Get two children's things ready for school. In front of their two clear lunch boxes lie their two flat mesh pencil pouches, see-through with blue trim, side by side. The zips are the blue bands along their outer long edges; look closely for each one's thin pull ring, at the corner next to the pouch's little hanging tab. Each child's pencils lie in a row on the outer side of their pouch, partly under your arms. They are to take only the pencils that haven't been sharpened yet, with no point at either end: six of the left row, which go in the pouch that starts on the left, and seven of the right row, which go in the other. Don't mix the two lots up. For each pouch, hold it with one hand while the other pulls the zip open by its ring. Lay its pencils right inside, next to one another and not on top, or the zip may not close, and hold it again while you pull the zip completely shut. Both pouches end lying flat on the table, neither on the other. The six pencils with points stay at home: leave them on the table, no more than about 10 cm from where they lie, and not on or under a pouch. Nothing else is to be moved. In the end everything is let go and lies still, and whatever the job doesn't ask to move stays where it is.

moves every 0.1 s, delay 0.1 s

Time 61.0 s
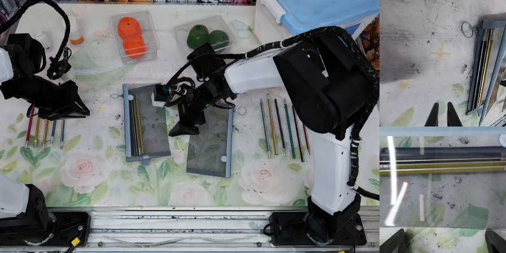C561 R489676351431572490484499599090 L434667350542590512590457510010

L428515497488502535500
L429515500489502534500
L445515499491501526500
L460514498492500518500
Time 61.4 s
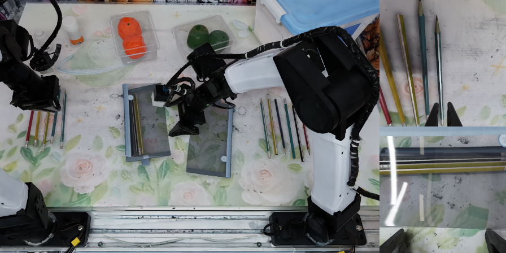C561 R489676351431572490484499599090 L415668353510599507599489510010

L476511496494499510500
L485509496495499506500
L491508496496499503500
L494507496496499502500
